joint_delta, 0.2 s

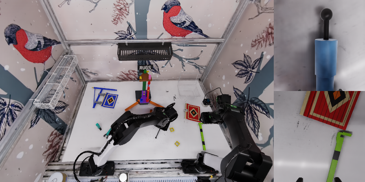R joints -20 68 57 -63 -9 -21, 237 -361 152, 31 6 -95, 4 -100 -5, 31. L joints -60 130 99 -45 -9 -29, 265 -110 22, 26 -13 -96, -50 -87 -2, 33. Camera -126 65 876, 65 -1 -76, -2 -100 -1

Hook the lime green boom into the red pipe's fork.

R484557502491541530499 L493452510460501498501
